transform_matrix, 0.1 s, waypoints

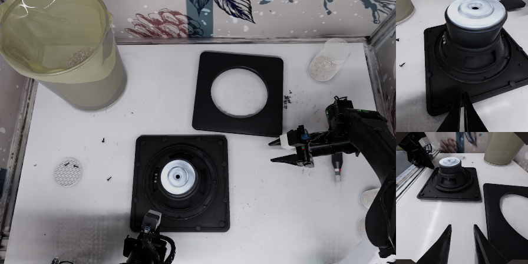R 335 -193 98, -5 88 -48, 100 6 0, 41. L 144 123 51, 71 -20 -68, -29 -96 -2, 7. Camera 147 2 848, 31 1 -95, 0 -100 -1
right matrix: -0.024 0.998 -0.054 0.335 0.477 0.059 0.877 -0.193 0.879 -0.005 -0.478 0.098; gripper: 0.041
left matrix: 0.647 -0.291 0.705 0.144 -0.210 -0.957 -0.202 0.123 0.733 -0.017 -0.680 0.051; gripper: 0.007

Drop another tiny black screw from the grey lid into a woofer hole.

right matrix: -0.022 0.998 -0.052 0.335 0.480 0.056 0.875 -0.193 0.877 -0.006 -0.481 0.099; gripper: 0.040
left matrix: 0.555 -0.322 0.767 0.144 -0.148 -0.946 -0.290 0.081 0.818 0.048 -0.573 0.081; gripper: 0.000
